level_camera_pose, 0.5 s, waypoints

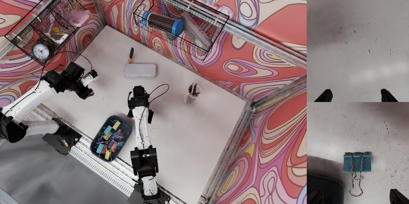R -72 951 213, -7 100 -4, 95 5 -30, 78. L -360 901 356, 21 96 18, 68 -1 -73, 56. Camera 1037, 0 95 30, 100 0 0
R482738303493600496595505470078 L410725339521596518568499427056

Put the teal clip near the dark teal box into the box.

R481752302491599494593506465080 L410725339521596518568499427057
